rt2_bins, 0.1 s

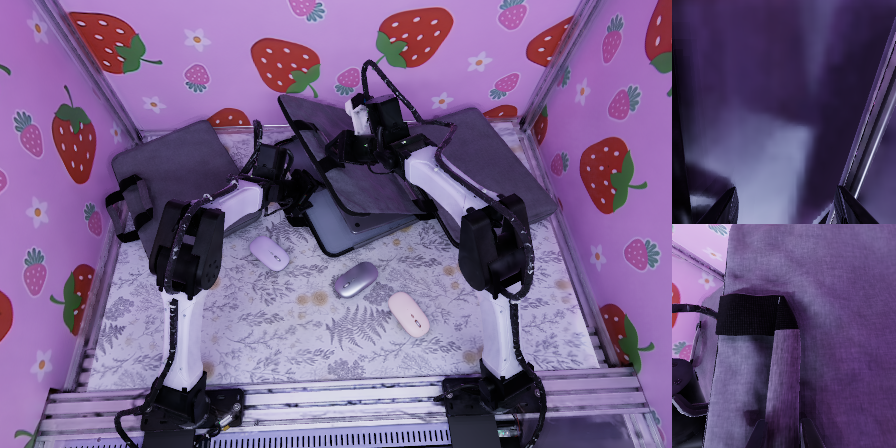R 521 -4 184, 48 68 -55, 30 -72 -62, 20. L 496 49 35, 35 -61 -71, 39 -59 70, 58. Camera -89 5 910, 49 -1 -87, -4 -100 -2

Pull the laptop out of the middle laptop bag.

0 128 128 128 128 128 128 255 128 128 129 127 127 128 67
